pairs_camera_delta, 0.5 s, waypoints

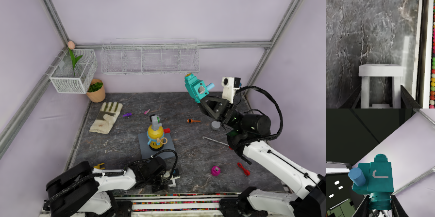R 113 -29 485, -82 -43 -38, -30 -24 92, 33. L 17 366 805, 54 44 71, 18 77 -61, 49. Camera 878, 0 -63 -77

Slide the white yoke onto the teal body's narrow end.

R: position x=+0 y=+0 z=+0 grip=-33 | L: position x=+3 y=-22 z=-26 rotation rx=+0.0 ry=+1.1 rz=-0.2 grip=-44
